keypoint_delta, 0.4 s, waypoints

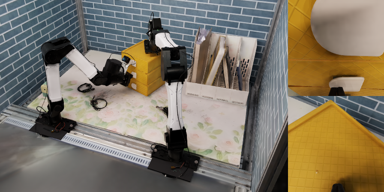R 42 682 1325, -12 66 74, 99 0 16, 0. L -75 808 1261, 56 38 74, 79 3 -61, 0. Camera 919, 0 60 80, 100 0 0

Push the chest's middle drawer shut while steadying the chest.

R501512497500513487500513488 L486514478540493469478494522
